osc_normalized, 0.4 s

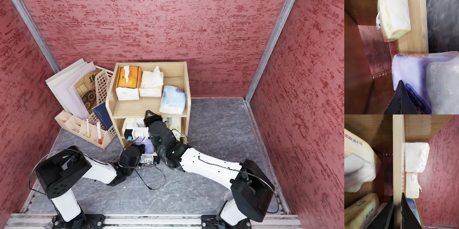R 350 14 318, 93 37 -8, 8 3 100, 14. L 342 69 70, 87 -23 -42, -41 12 -91, 0. Camera -139 -87 905, 64 1 -77, 1 -100 0

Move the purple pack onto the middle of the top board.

[0.000, 0.000, 0.000, 0.000, 0.000, 0.000, 0.79, -0.012, 0.007, 0.049, 0.004, 0.021, -0.012, 1.00]
